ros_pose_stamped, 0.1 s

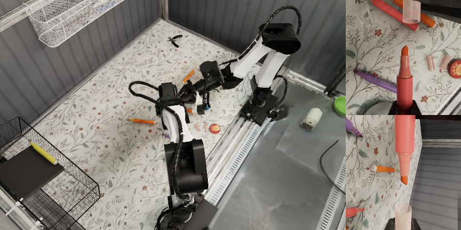R 268 -38 117, 53 77 -35, 25 25 93, 14. L 200 49 121, 6 -40 -92, -68 -69 26, 14. Camera -95 497 998, 32 -44 -84, -81 -59 0
right_pose: {position: {x: 0.2685, y: -0.0380, z: 0.1174}, orientation: {x: 0.270, y: 0.777, z: 0.547, w: 0.154}}
right_gripper: {position: 0.0138}
left_pose: {position: {x: 0.1999, y: 0.0485, z: 0.1206}, orientation: {x: 0.914, y: -0.351, z: 0.101, w: 0.179}}
left_gripper: {position: 0.0138}

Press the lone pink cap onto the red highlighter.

right_pose: {position: {x: 0.2665, y: -0.0351, z: 0.1164}, orientation: {x: 0.271, y: 0.778, z: 0.546, w: 0.153}}
right_gripper: {position: 0.0000}
left_gripper: {position: 0.0000}
